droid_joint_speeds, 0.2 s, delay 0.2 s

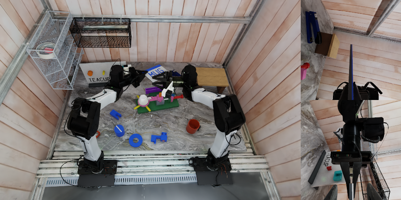R joints 20 106 66 39 -65 -80, 382 -2 258, 9 100 -1, 20 0 98, 42. L joints -17 103 65 31 40 -95, 454 46 242, 53 -84 -11, 20 -1 98, 5. Camera -180 50 950, 54 -3 -84, -3 -100 2

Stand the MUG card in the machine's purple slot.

[-0.18, -0.11, -0.15, 0.08, -0.31, -0.01, 0.52, 0.00, -0.02, -0.01, -0.03, 0.01, 0.05, 0.99]
